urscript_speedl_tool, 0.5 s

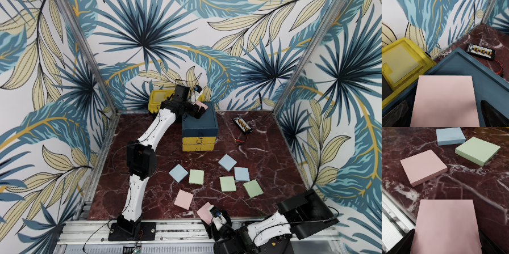R 108 869 157, -52 55 65, 79 2 62, 75. L 48 642 649, 54 59 59, 74 -1 -67, 93. Camera 882, 2 78 62, 100 -2 0

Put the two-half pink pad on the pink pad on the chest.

speedl(in_tool([0.170, 0.063, -0.021, 0.03, -0.01, -0.02]), a=5) # right
rq_move(81) # right
speedl(in_tool([-0.008, 0.015, -0.148, 0.03, 0.00, -0.03]), a=5) # left
rq_move(1) # left
